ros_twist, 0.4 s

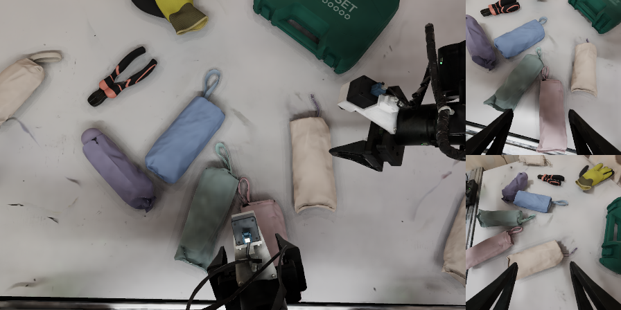R 334 -178 137, 14 73 -67, 95 -28 -12, 78. L 145 -33 128, 62 10 -78, 23 -97 6, 80. Camera 160 -4 737, 21 0 -98, 1 -100 0

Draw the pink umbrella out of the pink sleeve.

right_twist: {linear: {x: -0.012, y: 0.029, z: 0.017}, angular: {x: -0.07, y: 0.05, z: 0.34}}
right_gripper: {position: 0.077}
left_twist: {linear: {x: -0.053, y: -0.082, z: 0.004}, angular: {x: -0.02, y: 0.10, z: 0.05}}
left_gripper: {position: 0.080}
